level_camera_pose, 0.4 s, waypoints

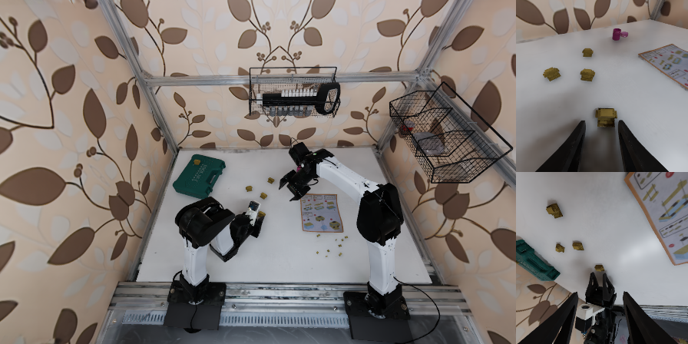R 91 748 493, -42 91 4, 62 32 -71, 60. L -32 857 449, 44 46 77, 87 0 -50, 45. Camera 881, -3 78 63, 100 4 0
R523687373458591504562532429060 L492714362544546577587500450045

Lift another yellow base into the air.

L494717363545545577586501449046
